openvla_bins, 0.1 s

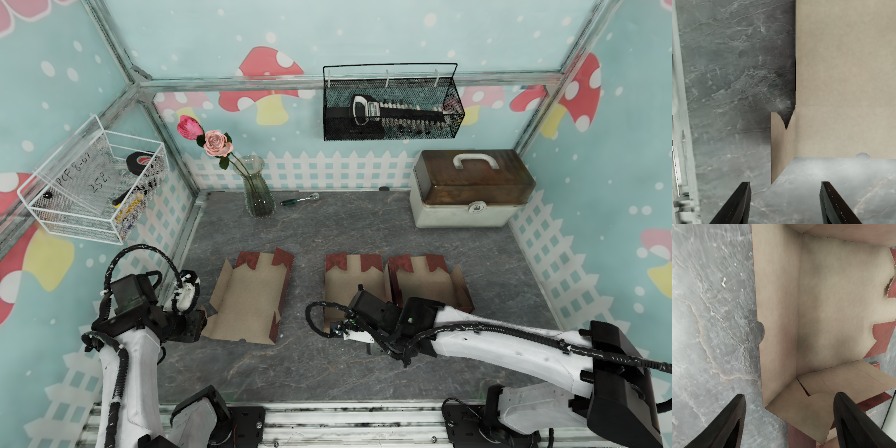R 93 246 693, -11 27 96, -1 -96 27, 61. L -346 235 695, -2 26 97, 99 11 -1, 47. Camera 797, 0 -62 -78

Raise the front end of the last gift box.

128 128 128 129 128 129 166 128 128 128 128 128 128 130
